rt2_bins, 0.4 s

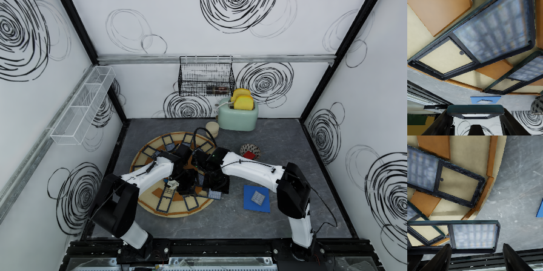R 215 16 104, -2 -1 -100, -16 -99 1, 62. L 228 103 90, -8 -47 -88, 99 -17 0, 54. Camera -123 66 885, 64 0 -77, 0 -100 0

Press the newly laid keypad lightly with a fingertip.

0 123 109 124 128 128 129 86 128 128 128 128 128 128 141
